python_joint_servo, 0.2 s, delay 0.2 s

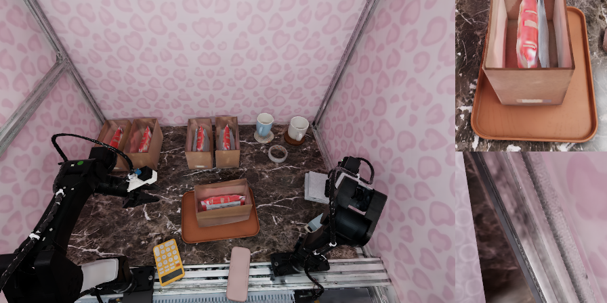R joints -39 87 43 -20 11 -18, 235 -539 49, 19 -41 -89, -42 -85 31, 0. L joints 0 72 65 -76 52 84, 208 170 232, 4 -78 -62, -100 -5 0, 39. Camera -137 -26 881, 61 -7 -79, -10 -100 1
right.servo_j([-0.680, 1.524, 0.754, -0.349, 0.196, -0.312])
right.gripper.move(0.000)
left.servo_j([-0.003, 1.263, 1.126, -1.333, 0.904, 1.463])
left.gripper.move(0.039)

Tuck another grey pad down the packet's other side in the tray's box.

right.servo_j([-0.586, 1.523, 0.757, -0.335, 0.198, -0.309])
left.gripper.move(0.041)
